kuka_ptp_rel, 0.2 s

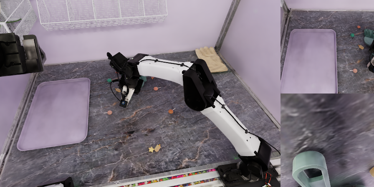R joints 42 149 133 -55 14 -115, 452 52 21, 39 2 -92, 40 89 19, 48. L joints 2 61 105 -82 2 1, 216 307 414, 78 -1 -63, 0 -100 1, 91. Camera -112 97 628, 65 -11 -75, -17 -99 0

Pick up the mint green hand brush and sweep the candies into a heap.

R: PTP_REL {A1 -0.10, A2 1.57, A3 2.02, A4 -0.97, A5 0.09, A6 -0.02}
R: GRIP(46.9)
